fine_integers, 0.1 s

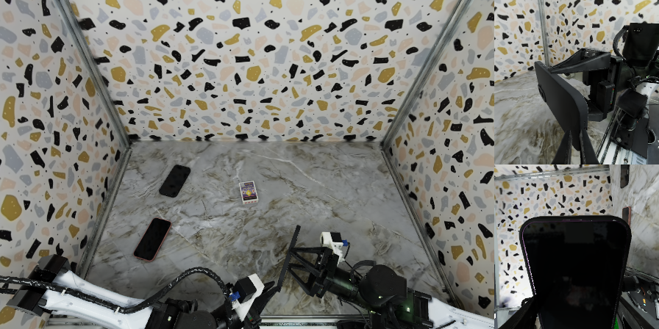R 110 -56 259, 46 89 -1, -8 3 -100, 74. L 47 1 264, 55 -83 -6, -83 -55 6, 7. Camera -138 62 889, 65 -1 -76, 0 -100 1
11023,-5588,25882,-15312,4385,-3050,7392,4651,52,26412,16921,-8490,15476,656

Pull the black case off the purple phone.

10931,-5592,26108,-15310,4297,-2943,5830,4536,-63,26597,16855,-8449,15460,2400
